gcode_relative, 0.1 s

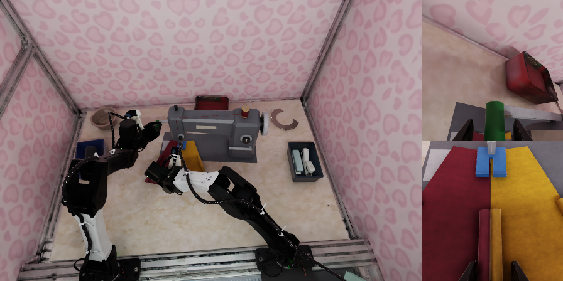R 373 68 21, 69 -9 -72, -11 -99 2, 33. L 538 153 117, 80 -45 -40, -8 -74 67, 38. Camera -137 -36 998, 55 -4 -83, -7 -100 0

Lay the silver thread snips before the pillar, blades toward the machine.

T1 G91 G1 X0.0 Y0.0 Z0.0 A0.2 B0.0 C0.0 S32.9
T2 G91 G1 X0.6 Y0.0 Z-0.3 A0.0 B0.0 C0.0 S37.7
